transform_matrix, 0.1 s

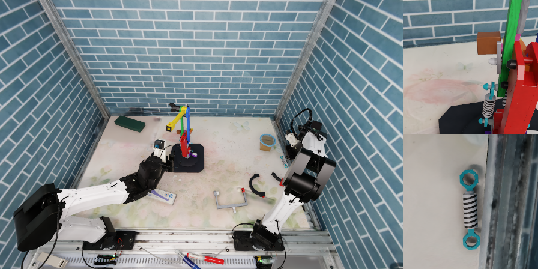R 358 -523 106, 28 -9 -96, 9 -99 12, 31. L 316 82 200, 94 -21 -26, -21 -98 3, 49. Camera -151 -63 861, 65 -1 -76, 0 -100 1
right matrix: 0.956 0.093 0.278 0.358 0.123 -0.988 -0.091 -0.523 0.266 0.121 -0.956 0.106; gripper: 0.031
left matrix: 0.257 -0.207 0.944 0.316 -0.028 -0.978 -0.207 0.082 0.966 0.027 -0.257 0.200; gripper: 0.049

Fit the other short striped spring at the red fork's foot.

right gripper: 0.032
left matrix: 0.228 -0.242 0.943 0.330 -0.019 -0.970 -0.244 0.055 0.973 0.038 -0.226 0.190; gripper: 0.050
